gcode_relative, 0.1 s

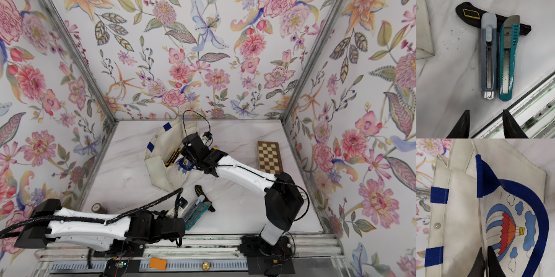R 352 32 209, 70 41 -58, -22 -65 -73, 6. L 81 66 80, 43 -29 -85, -60 -80 -3, 39. Camera -138 -58 873, 64 -1 -77, -1 -100 0

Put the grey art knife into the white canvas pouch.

T1 G91 G1 X0.0 Y0.0 Z0.0 A0.0 B0.0 C0.0 S0.0
T2 G91 G1 X0.0 Y0.0 Z0.0 A0.0 B0.0 C0.0 S38.3
